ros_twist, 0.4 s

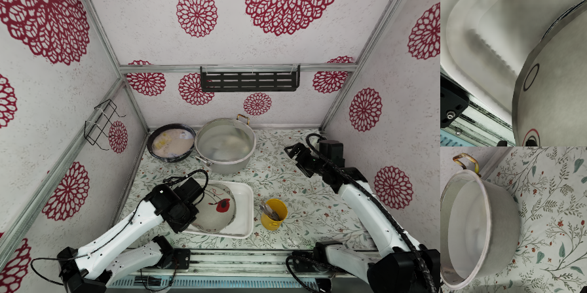R 347 -225 233, 74 34 -58, -26 -66 -71, 94. L 104 202 145, 8 -10 -99, 70 -71 12, 12. Camera -122 61 857, 64 3 -76, 2 -100 -2

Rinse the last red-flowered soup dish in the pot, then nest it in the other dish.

right_twist: {linear: {x: 0.000, y: 0.000, z: 0.000}, angular: {x: 0.00, y: 0.00, z: 0.00}}
right_gripper: {position: 0.094}
left_twist: {linear: {x: 0.003, y: -0.002, z: -0.005}, angular: {x: 0.00, y: 0.00, z: 0.00}}
left_gripper: {position: 0.011}
